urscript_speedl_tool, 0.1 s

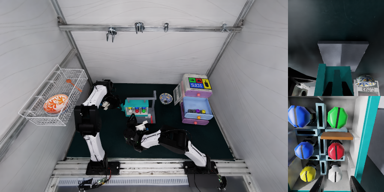R -67 740 428, 3 3 100, 3 100 -3, 38. L -167 721 488, 42 91 -1, -1 2 100, 10. Camera 865, 1 76 64, 100 -1 0

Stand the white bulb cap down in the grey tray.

speedl(in_tool([-0.024, 0.011, 0.014, 0.01, -0.04, -0.02]), a=5) # right
rq_move(147) # right
speedl(in_tool([0.000, 0.000, 0.000, 0.00, 0.00, 0.00]), a=5) # left
rq_move(255) # left
